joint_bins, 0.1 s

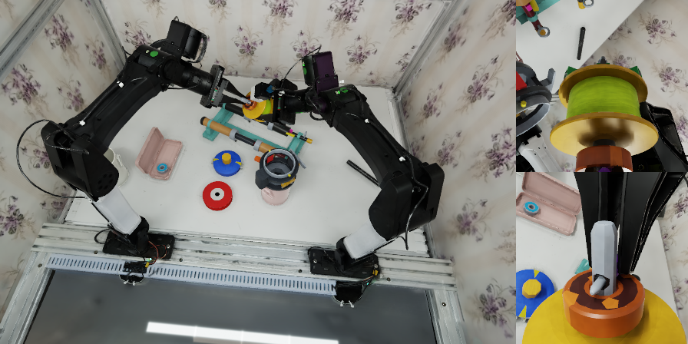R joints 25 91 84 -34 -38 -61, 335 -23 283, 27 82 -51, 88 1 48, 60. L joints -22 96 98 -52 48 -90, 327 32 311, 11 -85 -51, 71 -29 64, 8. Camera -188 -47 839, 50 3 -87, 9 -100 2

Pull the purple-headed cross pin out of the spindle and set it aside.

128 128 128 128 128 128 159 128 128 128 128 128 128 10
